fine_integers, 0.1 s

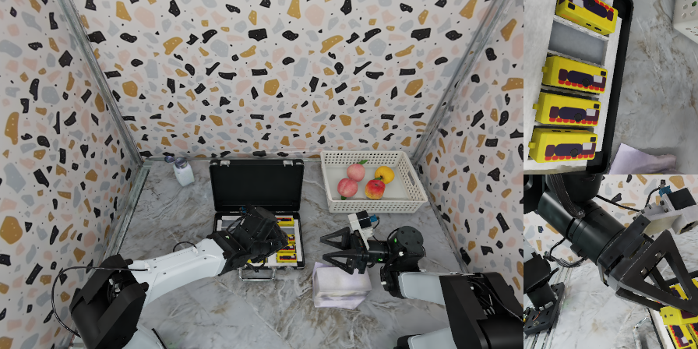R 233 -117 201, 6 100 1, 94 -6 -33, 59. L 293 8 129, 51 -47 -72, 19 -76 63, 60. Camera -126 47 873, 67 0 -74, 1 -100 0
23319,-11651,20095,-13783,-9175,-10141,5906,29298,793,12935,24134,4734,5940,5979

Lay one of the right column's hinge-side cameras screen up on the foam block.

23564,-8928,19095,-14108,-8848,-10069,6022,27051,9,17659,20210,6116,3989,4750
